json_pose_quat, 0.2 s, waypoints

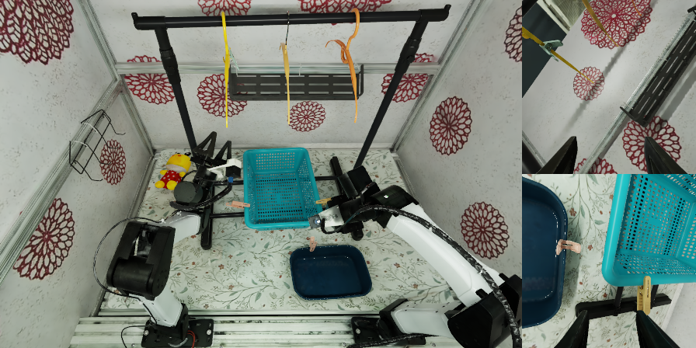R 273 -154 206, 37 25 -90, 87 24 43, 44. L 434 178 371, 76 -38 52, 26 -56 -78, 59. Camera -126 64 895, 64 0 -77, -1 -100 0
{"right": {"position": [0.273, -0.154, 0.206], "rotation": [0.077, 0.575, 0.785, 0.216], "gripper": 0.044}, "left": {"position": [0.434, 0.178, 0.371], "rotation": [0.303, -0.334, 0.355, -0.819], "gripper": 0.059}}

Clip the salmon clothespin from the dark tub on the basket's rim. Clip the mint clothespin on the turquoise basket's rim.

{"right": {"position": [0.239, -0.130, 0.180], "rotation": [0.016, 0.657, 0.752, 0.057]}, "left": {"position": [0.455, 0.162, 0.419], "rotation": [0.220, -0.352, 0.217, -0.883], "gripper": 0.061}}
